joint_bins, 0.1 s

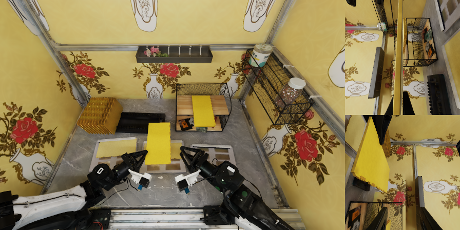R joints 42 21 15 6 -5 -89, 188 -117 251, 68 73 0, 0 0 100, 43. L joints -52 63 10 52 -3 90, 217 45 190, 66 -75 -3, -2 2 -100, 4. Camera -76 -70 799, 64 -1 -77, -3 -100 -1

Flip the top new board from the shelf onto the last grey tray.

128 129 127 129 127 128 127 128 128 128 128 128 128 0
